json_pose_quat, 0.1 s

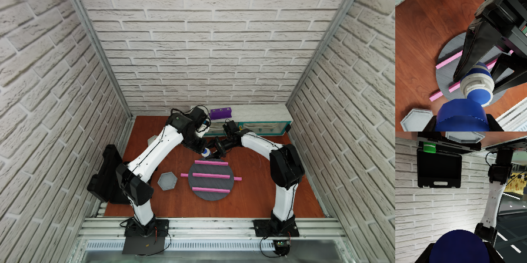R 300 24 187, -36 92 -16, -92 -38 -11, 44. L 292 62 243, 18 -27 -95, -55 -83 13, 44. Camera -117 65 879, 63 0 -78, 0 -100 0
{"right": {"position": [0.300, 0.024, 0.187], "rotation": [0.393, -0.652, 0.397, 0.513], "gripper": 0.044}, "left": {"position": [0.292, 0.062, 0.243], "rotation": [0.103, 0.947, -0.277, 0.128], "gripper": 0.044}}

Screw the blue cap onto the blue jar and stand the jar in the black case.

{"right": {"rotation": [0.393, -0.652, 0.397, 0.512], "gripper": 0.039}, "left": {"position": [0.285, 0.050, 0.263], "rotation": [0.125, 0.951, -0.240, 0.152], "gripper": 0.033}}
